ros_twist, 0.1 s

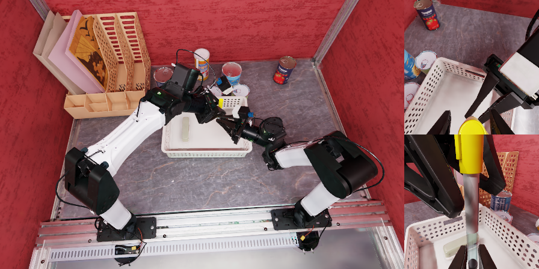R 326 -42 167, 52 85 -1, 85 -52 1, 10. L 330 -35 235, 23 -75 -62, -96 -29 -1, 40. Camera -81 43 853, 46 -2 -89, -6 -100 -1

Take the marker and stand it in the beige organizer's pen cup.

right_twist: {linear: {x: 0.000, y: 0.000, z: 0.000}, angular: {x: 0.00, y: 0.00, z: 0.00}}
right_gripper: {position: 0.000}
left_twist: {linear: {x: 0.000, y: 0.000, z: 0.000}, angular: {x: 0.00, y: 0.00, z: 0.00}}
left_gripper: {position: 0.040}
